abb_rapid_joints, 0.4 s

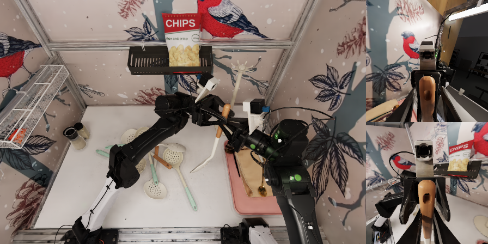R joints 3 47 64 -21 -45 11, 248 -177 436, 68 73 -4, 71 -67 -24, 20. L joints -45 142 145 59 76 -74, 248 -182 458, -61 -77 21, -74 64 21, 45. Camera -113 -56 874, 64 0 -77, -1 -100 0
T_ROB_R: MoveAbsJ [3.2,47.2,64.4,-20.9,-44.8,10.5], vmax, fine, tool0;
T_ROB_R: g_MoveTo 19.5;
T_ROB_L: MoveAbsJ [-45.4,142.1,145.4,59.2,76.3,-74.2], vmax, fine, tool0;
T_ROB_L: g_MoveTo 45.1;

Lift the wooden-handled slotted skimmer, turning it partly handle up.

T_ROB_R: MoveAbsJ [-9.7,44.9,65.3,-24.9,-55.0,9.9], vmax, fine, tool0;
T_ROB_R: g_MoveTo 0.0;
T_ROB_L: MoveAbsJ [-39.0,146.4,151.9,62.7,73.0,-79.5], vmax, fine, tool0;
T_ROB_L: g_MoveTo 46.2;
